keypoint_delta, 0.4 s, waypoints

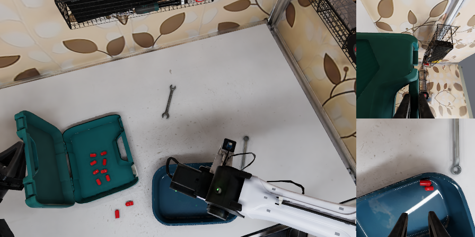R 97 680 88, 10 95 29, 94 1 -34, 28. L -373 553 144, 43 -5 90, -6 -100 -2, 14. Camera 768, 0 93 37, 100 0 0

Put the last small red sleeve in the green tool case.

R509503502502498511510498505 L500499499501516500499488499
